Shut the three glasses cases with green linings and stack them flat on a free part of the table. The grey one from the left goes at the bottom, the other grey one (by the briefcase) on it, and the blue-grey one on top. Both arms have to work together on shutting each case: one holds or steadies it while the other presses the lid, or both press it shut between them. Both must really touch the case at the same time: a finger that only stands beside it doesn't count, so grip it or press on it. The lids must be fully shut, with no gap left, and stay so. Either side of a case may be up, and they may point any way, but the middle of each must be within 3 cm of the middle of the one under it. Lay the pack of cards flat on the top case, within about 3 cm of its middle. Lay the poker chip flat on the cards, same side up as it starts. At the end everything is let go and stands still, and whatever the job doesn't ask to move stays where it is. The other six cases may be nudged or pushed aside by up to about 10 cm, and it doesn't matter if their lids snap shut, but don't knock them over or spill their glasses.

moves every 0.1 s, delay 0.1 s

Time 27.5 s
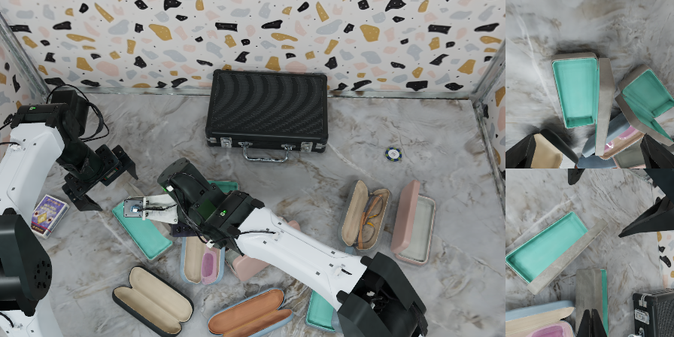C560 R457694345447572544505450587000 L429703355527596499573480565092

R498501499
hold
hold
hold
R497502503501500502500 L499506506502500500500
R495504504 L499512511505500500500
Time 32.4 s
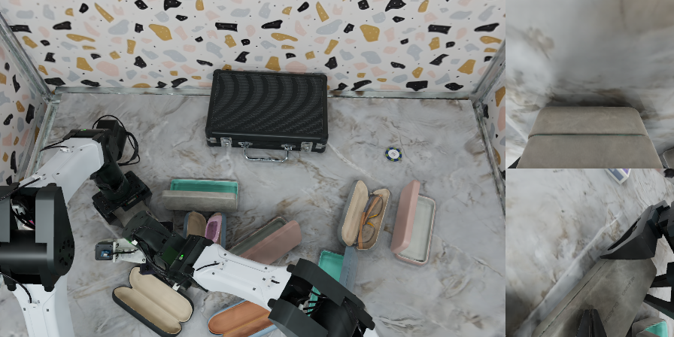C560 R439721336446572543502450586000 L430731354512598485576500566066

R524428485499501497500 L499485494497500500490
R517414489501501502500 L500478490495500500490
R510428494502501504500 L500461493497499499490
R505446496502501505500 L501447497
R504468496502501503500 L501448503503500499490
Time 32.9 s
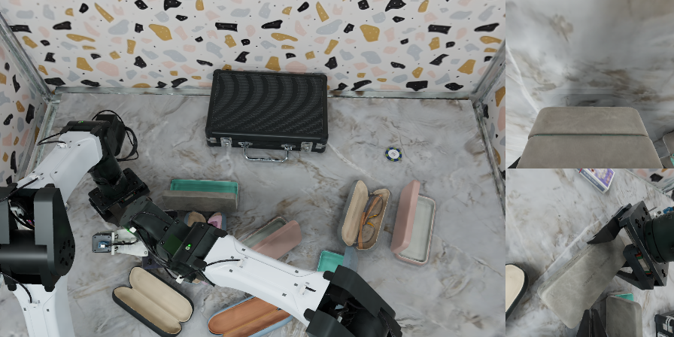C560 R444699333446572543502450586000 L430723353511598481575504566066

R504480496 L501451506506500499490
R503481497 L502466502505500499490
R502480498 L502478499503500499490
R502480498 L502486498
R502480499 L502488499
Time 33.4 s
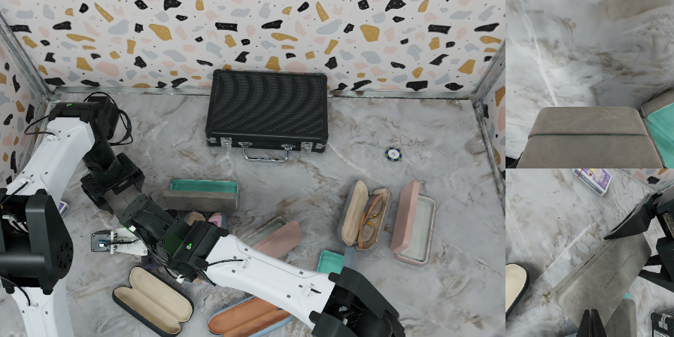C560 R444699333447573543501450587000 L430714354511598483575503566066

R502480499501501503500 L502488501504500499490
R501482499501501503500 L502488502504500499490
R500488500 L502489502504500499490
R500497501 L502492502503500499490
R499503501 L501497501
